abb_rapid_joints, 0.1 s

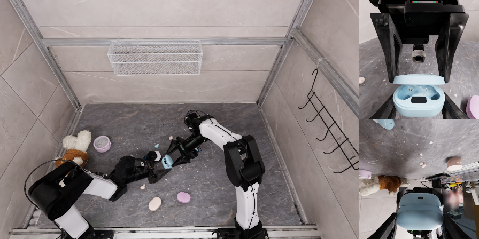R joints 24 116 88 -65 -56 88, 285 -24 136, -36 75 -55, -90 -43 1, 59. L joints -36 97 23 60 27 6, 271 4 108, 41 -88 -22, -90 -43 3, 58. Camera -122 -53 891, 64 -1 -77, -1 -100 0
T_ROB_R: MoveAbsJ [24.3,116.0,88.0,-64.8,-55.9,87.8], vmax, fine, tool0;
T_ROB_R: g_MoveTo 59.0;
T_ROB_L: MoveAbsJ [-36.5,97.4,22.6,59.7,27.1,5.8], vmax, fine, tool0;
T_ROB_L: g_MoveTo 58.5;

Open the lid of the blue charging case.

T_ROB_R: MoveAbsJ [23.4,117.2,88.1,-66.4,-61.8,84.3], vmax, fine, tool0;
T_ROB_R: g_MoveTo 55.5;
T_ROB_L: MoveAbsJ [-35.7,98.5,21.3,64.9,28.4,5.7], vmax, fine, tool0;
T_ROB_L: g_MoveTo 52.1;
